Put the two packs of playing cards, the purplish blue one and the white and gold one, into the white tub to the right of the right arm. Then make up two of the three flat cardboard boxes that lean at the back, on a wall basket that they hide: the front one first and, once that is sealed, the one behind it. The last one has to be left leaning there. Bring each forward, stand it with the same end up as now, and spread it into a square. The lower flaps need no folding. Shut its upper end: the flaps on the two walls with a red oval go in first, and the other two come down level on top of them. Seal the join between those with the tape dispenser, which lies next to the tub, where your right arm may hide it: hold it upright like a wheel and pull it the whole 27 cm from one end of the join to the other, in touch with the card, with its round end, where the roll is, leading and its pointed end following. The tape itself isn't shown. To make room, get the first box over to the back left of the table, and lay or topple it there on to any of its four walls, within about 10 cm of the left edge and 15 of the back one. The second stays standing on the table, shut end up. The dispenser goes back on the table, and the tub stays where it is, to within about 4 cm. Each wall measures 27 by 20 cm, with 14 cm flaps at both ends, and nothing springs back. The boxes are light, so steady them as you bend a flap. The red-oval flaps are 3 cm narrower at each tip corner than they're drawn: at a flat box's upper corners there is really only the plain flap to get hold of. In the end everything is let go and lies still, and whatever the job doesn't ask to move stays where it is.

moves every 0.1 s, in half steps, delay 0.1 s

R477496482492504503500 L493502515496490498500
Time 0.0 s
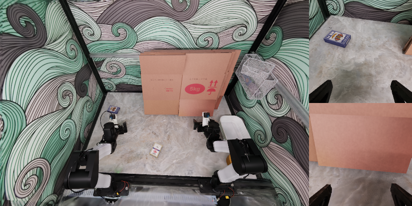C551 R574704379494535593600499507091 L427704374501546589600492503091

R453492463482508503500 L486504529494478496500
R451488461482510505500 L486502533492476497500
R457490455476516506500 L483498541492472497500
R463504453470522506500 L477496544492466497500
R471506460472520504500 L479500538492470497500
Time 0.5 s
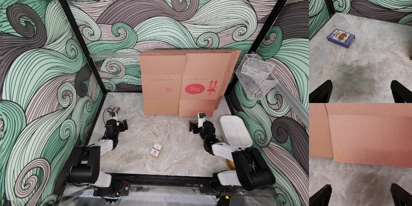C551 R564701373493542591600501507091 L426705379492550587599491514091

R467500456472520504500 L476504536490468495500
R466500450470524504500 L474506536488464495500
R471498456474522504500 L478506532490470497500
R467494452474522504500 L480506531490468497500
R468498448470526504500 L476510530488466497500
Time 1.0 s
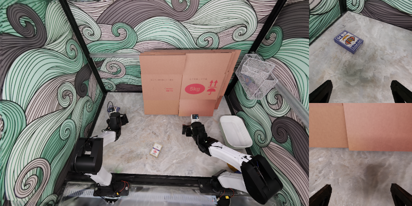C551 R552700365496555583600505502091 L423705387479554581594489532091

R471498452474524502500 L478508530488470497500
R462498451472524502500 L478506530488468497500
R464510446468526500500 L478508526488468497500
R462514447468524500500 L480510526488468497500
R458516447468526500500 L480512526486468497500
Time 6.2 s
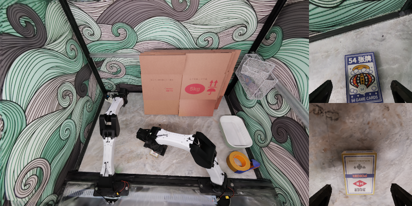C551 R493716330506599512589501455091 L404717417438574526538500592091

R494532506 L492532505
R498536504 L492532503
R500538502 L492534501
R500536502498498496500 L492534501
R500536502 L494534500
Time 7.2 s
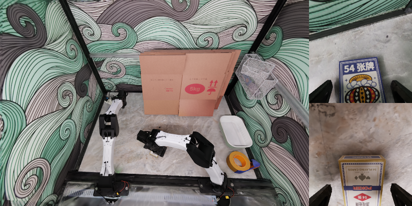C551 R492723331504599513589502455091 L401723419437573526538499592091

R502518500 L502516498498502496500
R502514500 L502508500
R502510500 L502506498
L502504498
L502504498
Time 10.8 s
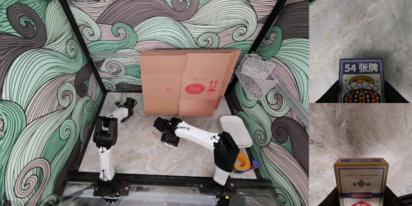C551 R518702337506599514593500462057 L428720397458582539573505568061

R560466526510488501490 L548410505529514508490
R566470523510486499490 L550414502531516508490
R580470524510486499490 L557418490528518506490
R560468528510490501490 L544418499527514506490
R558472526512488501490 L548418505528514504490
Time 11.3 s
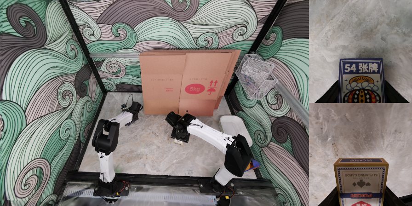C551 R533698341506599515594500466057 L440718389464582544582505557061

R564480526510486499490 L550420502530516504490
R578484525510486499490 L559426488528518504490
R560482526510490501490 L548426499528514504490
R556482526512488503490 L552426502528514502490
R558484528512486503490 L554426500530516502490
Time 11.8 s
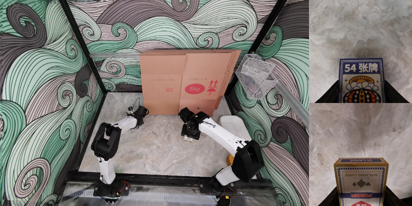C551 R547697344507598517595499469057 L452717382471582549589505545061

R572488527512484501490 L563428489528518502490
R554486526512488503490 L550428498528514502490
R550486527512484503490 L554428502530514500490
R554486530512484503490 L554430500530514500490
R569488533512484503490 L563432489528516498490
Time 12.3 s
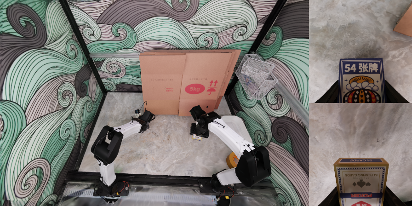C551 R561697346507598518596498474057 L463717375478582553594504533061

R552486528512486503490 L554430500528512498490
R548486529512484503490 L556430500528514498490
R552486530512482503490 L558430498528514496490
R571488533514484503490 L565434489528516496490
R554488530514486503490 L554434496528512496490
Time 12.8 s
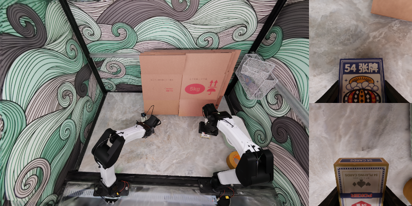C551 R575697349506598519597498477057 L474717368485582556598504521061

R550486530514484503490 L558436498528512494490
R555486534514482503490 L560438496528510494490
R569486539516482503490 L570440491528514494490
R555486538514486501490 L558440498528510492490
R553486542514482501490 L554448500528506492490
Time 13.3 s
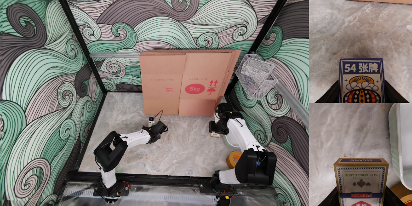C551 R590697351506598521598498480057 L487718360493582557600504507061

R558484548516482501490 L552458500526502492490
R574480553518482501490 L560466496526500492490
R560480548518486501490 L550466502526498494490
R558480550518484501490 L543478509526496494490
R564482550516484501490 L537484517526492494490
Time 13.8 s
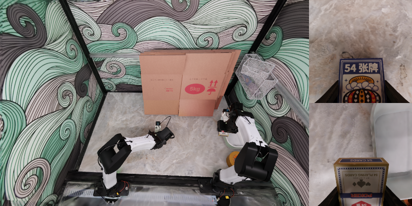C551 R603698353505598522599498485057 L497720352499582557600502498061

R576482555516482501490 L541490519528490494490
R562482548516486499490 L534482522526490494490
R558490548516486499490 L532480526528492492490
R562496548514484499490 L530486528523492490490
R576502555514484501490 L530498524522494492490
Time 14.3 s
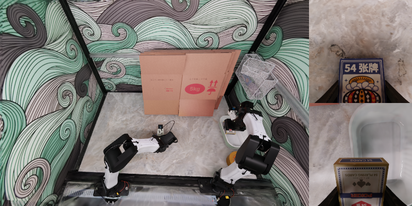C551 R616699357503597523600499491057 L500725351498580560600502500061

R564498548514488499490 L524496520520494495490
R548514549510490499490 L519496519516496497490
R536530552506490500490 L519496519516496495490
R530532554506492500490 L519496519514496495490
R526544552504494500490 L517496519514496495490
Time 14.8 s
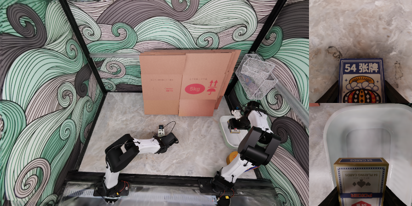C551 R626705361501598520600500495057 L501725351498578562600502500061

R520542549502496498490 L519496519514496495490
R522540549502498496490 L517496519514496495490
R519524543506498496490 L517496517514496495490
R515518539506498496490 L517496517514496495490
R513512539506498496490 L517496519514496495490
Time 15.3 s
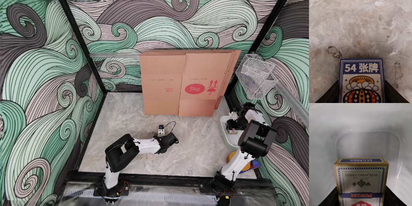C551 R629716364499599515600501497057 L501725351498578562600502500061

R513516539504498496490 L517496517514496495490
R511518537 L517496517514496495490
R510514531 L517496519512496495490
R510510531506500496490 L517496519512496495490
R510508531506500496490 L517496517512496495490
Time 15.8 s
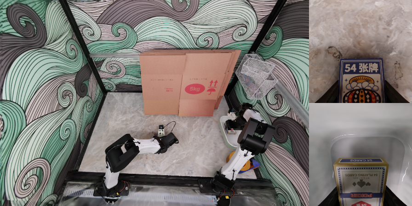C551 R629721366499599512600501498057 L501725351498578563600502500061

R510510531 L517496517512496495490
R510510531504500498490 L517496519512496495490
R510504529506502498490 L517496517512496495490
R508498528506502498490 L517496517512496495490
R506494526508502497490 L517496517512496495490
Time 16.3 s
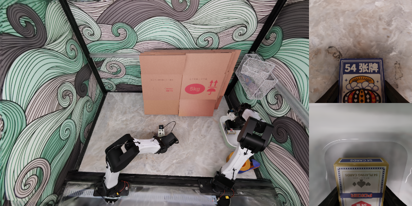C551 R630723368500599511600500498057 L501725351498578563600502501061

R506492526508502497490 L517496517512496495490
R506492526508502497490 L517496517512498495490
R506492524508502497490 L517496517512498495490
R503494520506502498490 L517496517512498495490
R503498514 L517496517512498495490
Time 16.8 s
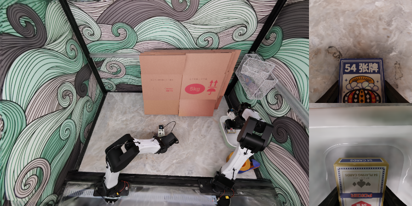C551 R630723369501599513600499498057 L501725351498578563600502501061

R501500508 L517496517512498495490
L517496517512498495490
L517496517512498495490
L517496517512498495490
L517496517512498495490
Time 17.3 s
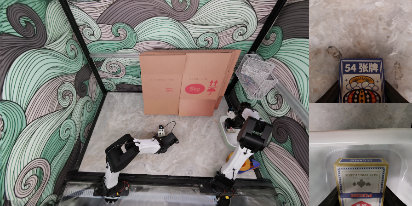C551 R631723371502599514600499497057 L501725351498578563600502501061

R500500500500498502519 L517496517512498495530
R500500500500498502519 L517496517512498495530
R500500500500498502514 L513496515512498497521
R496504494 L501498508506496502500
R496506494 L500498506
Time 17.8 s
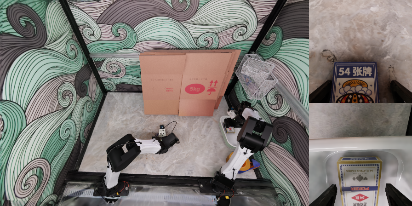C551 R631722371502599515600498497075 L504725353500575566600499501090

R496506494
R493462480506498502500 L494454498500500496500
R488416469514498501500 L490408495497502492500
R475376460522500500500 L488380527499508480500
R469344456528500498500 L490358563501512464500
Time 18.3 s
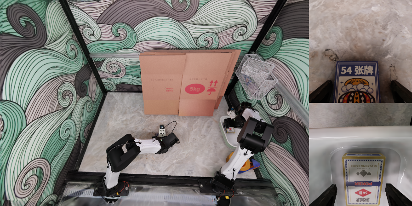C551 R630718370501599517600500498075 L503723352500577564600500501090

R447372462522500498500 L488372591507514459500
R425420463512498501500 L492400591511520463500
R413460462 L504416580514526467500
R402488469498500506500 L507412576522528468500
R404492475 L501400574528528468500
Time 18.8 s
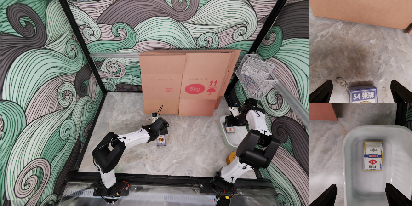C551 R619698364502596529600498500075 L498709367517576563598480497090

R408492478500506502500 L497390576532526468500
R439490486502508500500 L502402554530522474500
R445492490500510496505 L495404548532522478500
R441498486500510496505 L489400547535522479500
R427500483500508496500 L480390554539524479500
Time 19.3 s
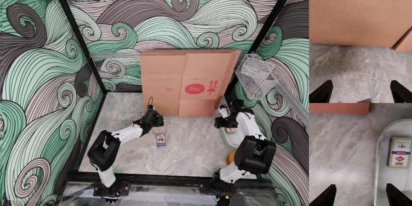C551 R602698361498596527600502502078 L495702379534567567593467486090

R445496486502508496500 L481398545535518483500
R449494490502510494500 L481394539539518485500
R445496490502512494500 L480392535541520487500
R429500487500510494500 L473382538547522487500
R447498488502510496500 L474392532541516489500
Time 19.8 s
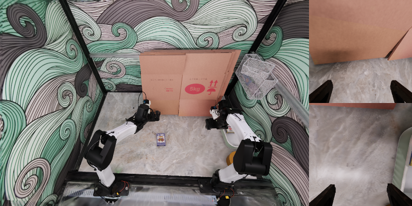C551 R586700360497597524600502504079 L490693388544556571589462474090

R451496489504512496500 L472390526543516491500
R447498488504512496500 L473388522546518493500
R433498487502510494500 L466382523550520492500
R449496492504510496500 L469392518544514495500
R453496491504512496500 L469390512546514497500
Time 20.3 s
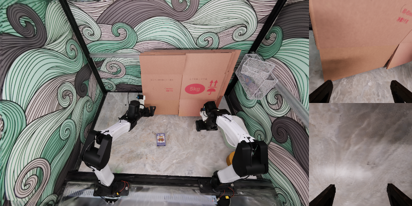C551 R571701358497598522600502506079 L482685395551543575585463463090

R447500492502512496500 L471388508548516499500
R431502491502512494500 L462382507552516498500
R447502494502510496500 L466392506546512499500
R452504497500512496506 L466392500546512503500
R448500502502512496506 L468390494548514505500
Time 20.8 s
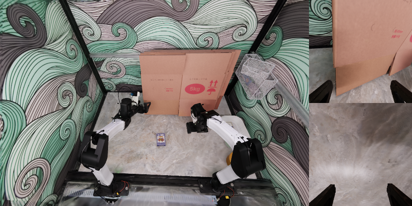C551 R557702355496598520600502506081 L475676399555530578583469454090

R432500501502510494500 L460384495552514504500
R446498500502508494500 L465394492548510505500
R450498500502512496500 L467392490548512505500
R448498500502512496500 L469390488551512506500
R434500499502512494500 L461380491553514506500
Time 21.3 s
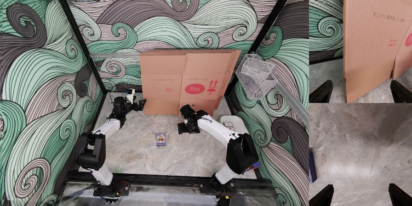C551 R543704354496598519600503505085 L468668401558519579581478445090

R448500500502508494500 L465390490548510505500
R450500500502510494500 L474378498548512501495
R448500498502510494500 L480364505548514497495
R432500499502510494500 L477350516550514494500
R448502498502508494500 L477376514542510495500
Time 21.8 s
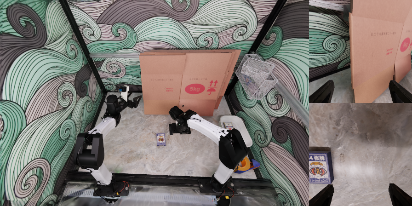C551 R528705353496599517600503505085 L461657403563505578578488438086

R450502498502508494500 L483392513533512492493
R450502496502510494500 L487396517529514488493
R434502497502508494500 L482382527531516484494
R450502496502508494500 L483394515527512488500
R452502495502508494505 L481392509527514486488
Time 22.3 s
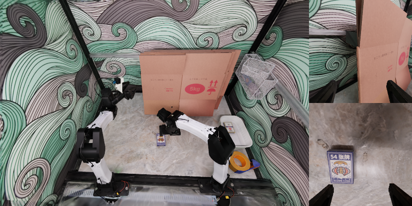C551 R513706351496599515600504506085 L457643411567490574573491432077

R450502496500508494505 L480390507527518486489
R432502499500508494500 L475380518529520484494
R450504496502506494500 L478402508523516488500
R481504493501506492500 L482402503523518490493
R512500497501508492500 L484396503523524490493
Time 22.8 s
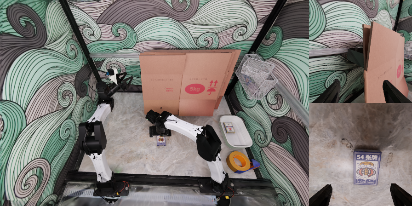C551 R499707350495599513600504506089 L453630418572477566566490425065

R516496503502508494500 L484398505526522492490
R513496507504506494500 L503408508520520495490
R513496507504506494500 L523420506516516497493
R511496509504504496500 L530426506514514497500
R509498507504504496500 L538442505508510497500
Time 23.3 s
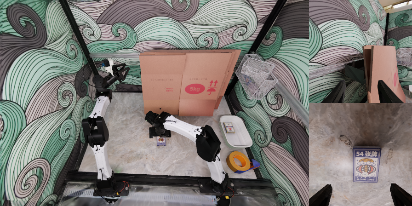C551 R499707349497599513600502504089 L452617424577467554556496417051

R506500506 L540460505504506498500
R502500504 L536468505
L528470506
L520470505
L514468505504496500500
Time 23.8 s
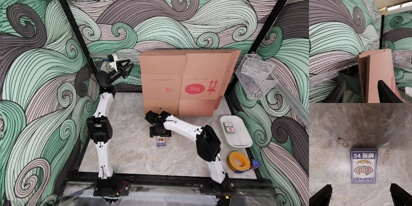C551 R500707350499599515600501502089 L459613426580466549551496414051

L512468503506494500500
L514468503506494500500
L514470503506494500500
L512470501508494499500
L506472498508494499500
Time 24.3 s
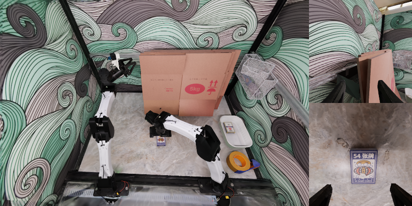C551 R500707350499599514600500502089 L462612428581467549551495414051

L500474496508494499500
L498472494508494499500
L497470492510494499500
L497470492510494499500
L499474492508496499500
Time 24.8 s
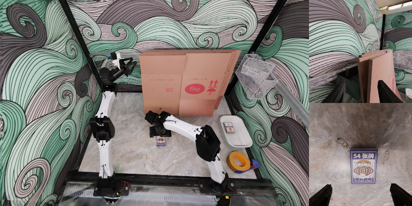C551 R500707350499599514600500502089 L463612428580467550552495414051

L501478492506498500500
L501484492
L502490494
L502494494
L500494494
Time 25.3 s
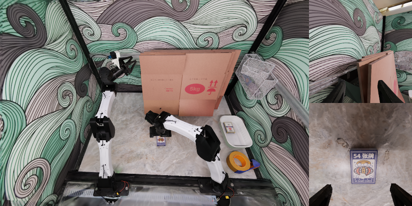C551 R500707350499599514600500502089 L462609428579466550553497415051

L500494496
L500494496
L500494496
L500494496
L500494496
L500494496
L502494496
L500494496
R502528498 L500494494
R504550498 L502494494
R508568495 L500494496
R506554496 L502494496
R502546500 L500494496
R500538502 L500494496
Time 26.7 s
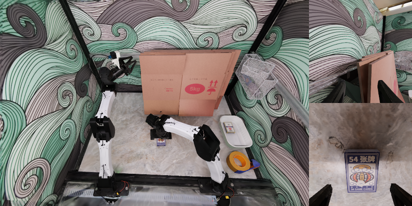C551 R501715349500599514600500502089 L462609428579466550553497415050

R502540500 L500494496
R504540498 L500494496
R504536498 L500496496
R506534496
R508532495
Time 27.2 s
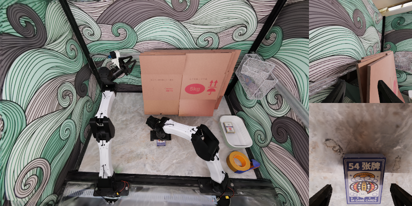C551 R501720350499599515600501502090 L462608428579465550553498415050

R508530495 L500504502
R508530495 L500506502
R508524495 L500506502
R508520495 L500506502
R508516495 L500506502
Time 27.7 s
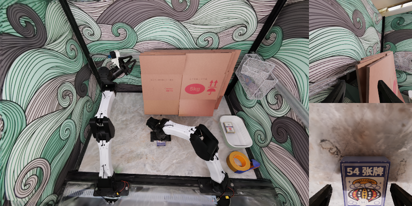C551 R501723350498599515600501502090 L462608427579465550553498415050

R508514495 L500506502
R510514493 L500506502
R510514493 L500506504
R510512493 L500504502
R506508498 L500504502
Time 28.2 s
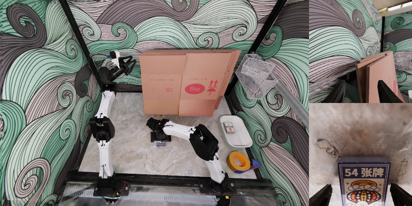C551 R501724349499599515600501502090 L462608427579465550553498415050

L500504502
hold
hold
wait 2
R500500498500502500493
R500500498500502500493
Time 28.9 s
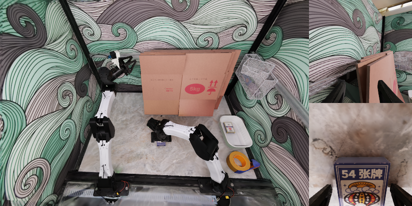C551 R502725349499599515600501502088 L462609427579466550553498415050

R500500498500502500486
R500500498500500500486
R500498500500500500486
R500498500500500500486
R498498500500500500486
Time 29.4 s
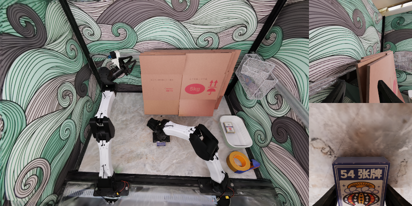C551 R502725349499599514600500502064 L462609427579466550553498415050

R498498500500500500486
R498498500500500500486
R498498500500500500493
R498498500500500500493
R508454499500500500493
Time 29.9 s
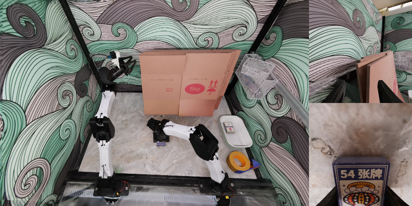C551 R502725349499599514600500502061 L462609427579466550553498415050

R516408499
R548380499
R571356505504502506490
R587362506509500507490
R592388501509498507490
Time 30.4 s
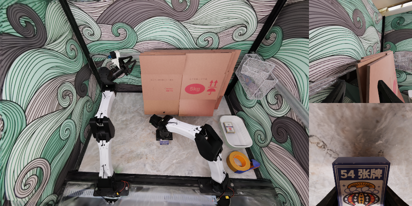C551 R509714349502599512600499500061 L462609427579466550553498415050

R592422491504494502490
R563454489502494500490
R562458494504494502490
R564452495506494504490
R578444496508494505490
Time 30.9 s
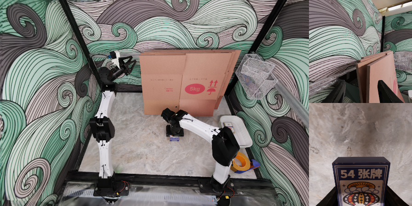C551 R525705348503599511600498498061 L462609427579466550553498415050

R558444502511494507490
R560450502508492505490
R566458497506492506490
R580462494506492504490
R564464495508494503490
